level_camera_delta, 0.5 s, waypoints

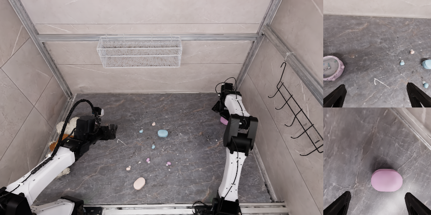R 374 824 628, 25 94 24, 68 0 -73, 81. L -268 719 471, 18 62 76, 98 -14 -12, 94. Camera 891, 0 77 64, 100 0 0

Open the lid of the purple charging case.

R512511496498500501499 L500500500
